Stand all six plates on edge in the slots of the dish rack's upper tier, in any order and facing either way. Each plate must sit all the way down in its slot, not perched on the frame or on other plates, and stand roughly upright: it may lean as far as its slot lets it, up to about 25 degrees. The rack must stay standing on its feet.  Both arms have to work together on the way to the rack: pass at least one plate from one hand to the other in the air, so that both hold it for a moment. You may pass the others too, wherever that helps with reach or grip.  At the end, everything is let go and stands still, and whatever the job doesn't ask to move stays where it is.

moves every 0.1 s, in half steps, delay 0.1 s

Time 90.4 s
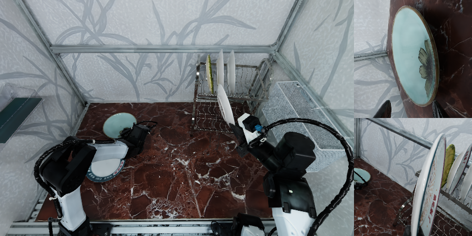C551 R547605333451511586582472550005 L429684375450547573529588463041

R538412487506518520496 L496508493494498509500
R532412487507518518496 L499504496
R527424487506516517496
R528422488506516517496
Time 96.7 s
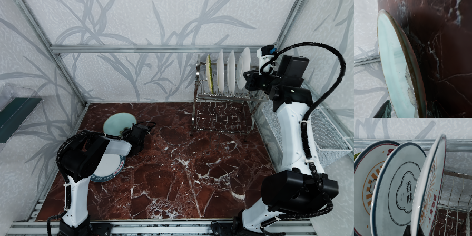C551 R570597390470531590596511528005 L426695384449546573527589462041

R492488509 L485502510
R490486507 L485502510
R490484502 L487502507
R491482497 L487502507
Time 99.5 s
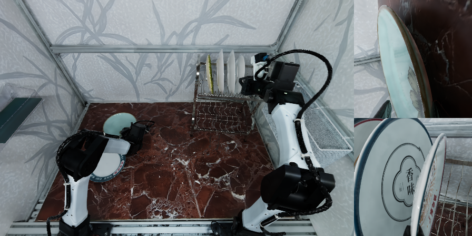C551 R568606391468535588595512530005 L424695385449546572527589462041

R498498487508498500496
R498498487507498501496
R500500486507498501496
R501504487
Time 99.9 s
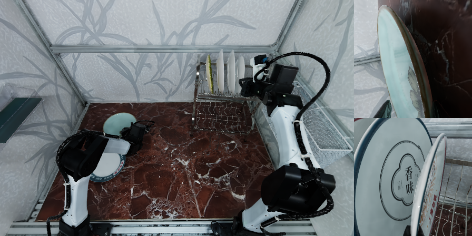C551 R569607391468534589595511530005 L424695385449546572527589462041

R500508489
R498512490
R498518490
R500518492
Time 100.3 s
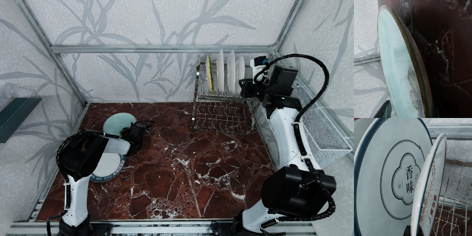C551 R569608391468532589595510530005 L424695385449546572527589462041

R500500500500500500496
hold
hold
R506502500
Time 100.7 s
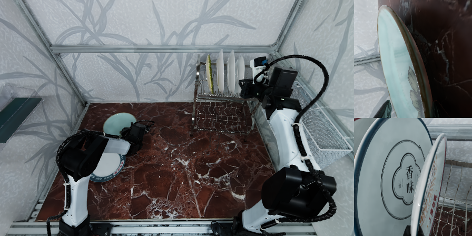C551 R569608390468531589595509531005 L424695385449546572527589462041

R506502500
R504502501
R504502501500500500536 L500502500500500500460
R503502500500500500536 L500502500500500500460
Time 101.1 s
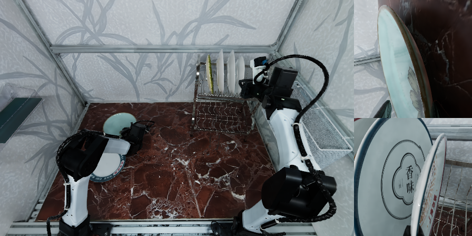C551 R569607390468531590595509531017 L424696385449547572527588462017

R503508500499500501523 L499496501500498500484
R501522499493500502500 L500478508507496498494
R500524497493500502500 L500478508507496501494
R500526497492500503500 L500478508507496501494
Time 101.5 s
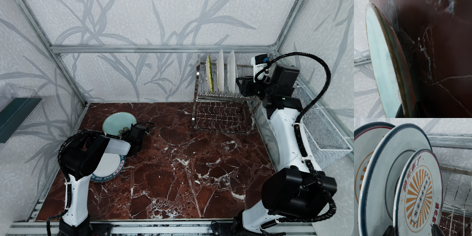C551 R568604391468528590595507531040 L424698384450549571527587459007

R497524497492500503500 L497476509506496500494
R496524499492502503500 L497474509506496500494
R497514469493502502500 L497472509506496500494
R502506441493502502500 L499470507507498501494
R504492412 L499468507507498501494
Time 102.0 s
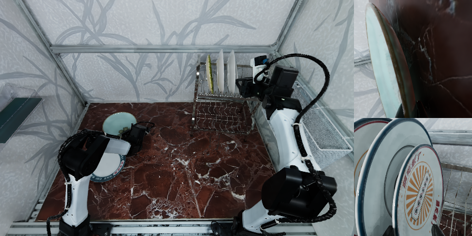C551 R568608389468531589595509531040 L424698384449549571527587459007

R494476419504494496500 L499438507507498501494
R485478435513484490500 L499408507507498501494
R477498455513478487500 L499382507508498500494
R467516462515470484500 L506362511507506498494
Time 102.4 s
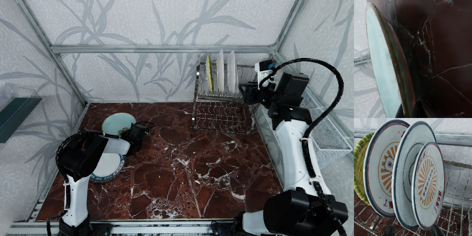C551 R567604378464528589593504536040 L423696382448552568525585454007

R455514460519466480500 L516350515507514496494
R443506453528462477500 L526360508501526496494
R433496449533460474500 L530378498494536497494
R426500450535458473500 L535396487489542500494
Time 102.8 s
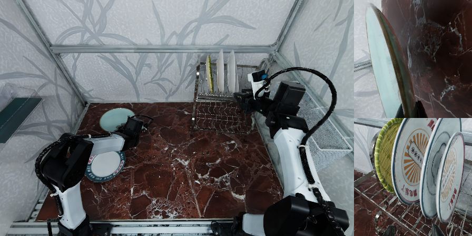C551 R562609373454526585587495549040 L425682381454554570522584450007

R421508455535458473500 L541408478486544500494
R417520459532458473500 L543416470484546502494
R417530462531458474500 L546416467486548500494
R420534465532458475500 L547416465487548499494
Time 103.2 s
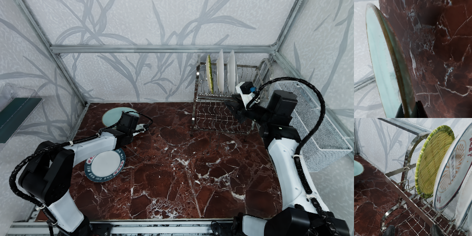C551 R550612367440520578574477563040 L429674376467563570510576436007

R420540465532458475500 L553414462489550497494
R446526473525470483500 L545424477496538496494
R447526474525470483500 L548422479497540494494
R444532474528470483500 L551414479498542493494
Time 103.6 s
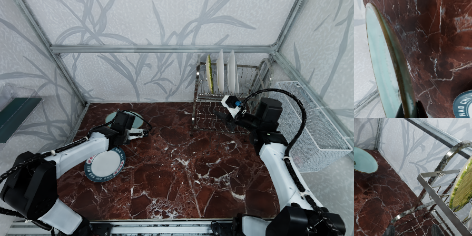C551 R539618363428518567557460572040 L433670368480574565494565424007

R450532477521474487500 L545414488506534491494
R446544475520472486500 L549406484507536490494
R444548477522470485500 L552402481505540489494
R450548480517474488500 L548412485507536490494
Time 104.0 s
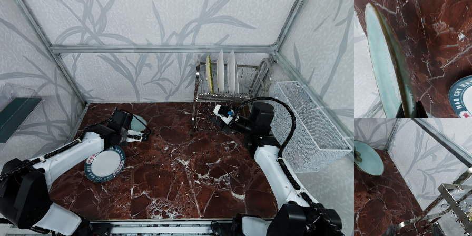C551 R531623359420516558542446573040 L437666363489579560482558420007

R447560480515472487500 L551410479505538489494
R444564480518472487500 L552410472503542489494
R452556481514476488500 L548418479504538487494
R449562478517474488500 L549414472504540487494
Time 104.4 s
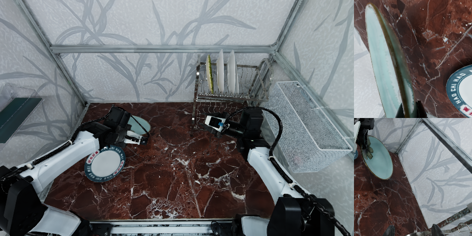C551 R523631356414516548528437572040 L440661357499584555470552420007

R447562477520472488500 L552414467504542487494
R452558478515474490500 L548418471504538487494
R447564477515472490500 L549416467503542486494
R444564474520472488500 L550416462501544487494
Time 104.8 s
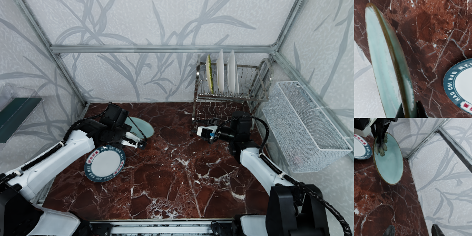C551 R515638353409516538516428568040 L443656352507587549458547422007

R451560475515476490500 L546424467503540486494
R450560474515476490500 L549424461503540486494
R454554478515476490500 L547428460501540484494
R454554478514476491500 L546430461501538484494
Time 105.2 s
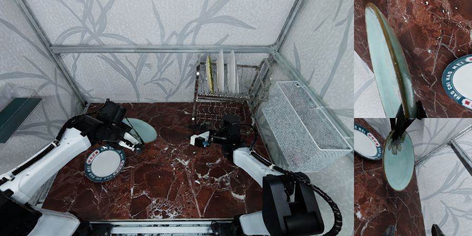C551 R508644350406517530505421561040 L446652347512590542448542426007

R466548481510482493500 L542434471505532483494
R470540485508484494500 L536442482508524483494
R471534486507486496500 L532448490511518483494
R471534486503486494500 L531450497511514483494
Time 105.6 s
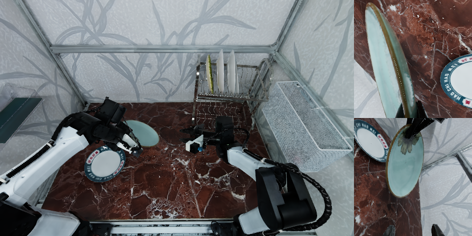C551 R502649349404518522496415553040 L447650343516592537440538430007

R474532489501488496500 L531448499512512481494
R479526490501490496500 L531448499512512481494
R479522493500490497500 L533448501514512480494
R479520493500490497500 L530452501512510481494
